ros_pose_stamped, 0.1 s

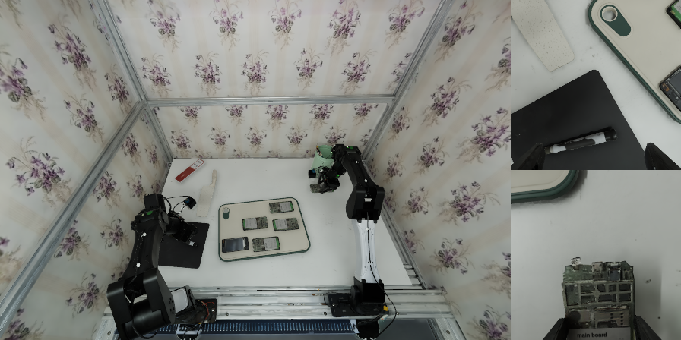R 491 -281 67, 1 34 -94, 100 1 1, 50. L 273 325 127, 40 -28 -87, -58 -81 0, 78. Camera -123 60 899, 67 -2 -75, -4 -100 -1
right_pose: {position: {x: 0.4912, y: -0.2809, z: 0.0667}, orientation: {x: -0.693, y: -0.701, z: -0.124, w: 0.117}}
right_gripper: {position: 0.0503}
left_pose: {position: {x: 0.2735, y: 0.3246, z: 0.1275}, orientation: {x: 0.922, y: -0.295, z: 0.240, w: 0.078}}
left_gripper: {position: 0.0780}

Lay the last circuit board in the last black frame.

right_pose: {position: {x: 0.4825, y: -0.2641, z: 0.0800}, orientation: {x: -0.692, y: -0.701, z: -0.127, w: 0.113}}
right_gripper: {position: 0.0454}
left_pose: {position: {x: 0.2732, y: 0.3246, z: 0.1274}, orientation: {x: 0.922, y: -0.295, z: 0.239, w: 0.078}}
left_gripper: {position: 0.0779}
